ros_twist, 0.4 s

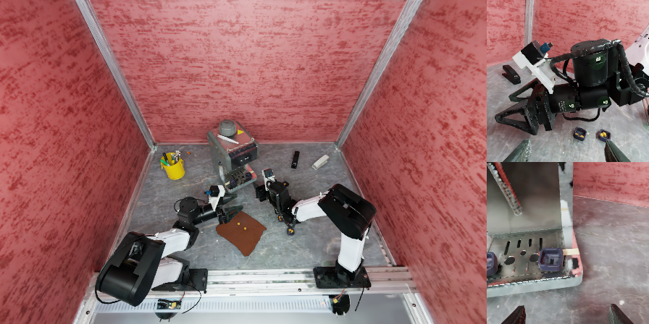R 387 -20 91, 87 35 -35, 39 -92 2, 57. L 231 92 188, 37 -93 -2, -91 -37 18, 54. Camera -139 79 870, 64 -2 -77, -2 -100 1

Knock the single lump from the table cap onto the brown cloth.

right_twist: {linear: {x: 0.044, y: -0.240, z: -0.068}, angular: {x: -0.30, y: 0.58, z: 0.35}}
right_gripper: {position: 0.057}
left_twist: {linear: {x: 0.000, y: 0.000, z: 0.000}, angular: {x: 0.00, y: 0.00, z: 0.00}}
left_gripper: {position: 0.054}
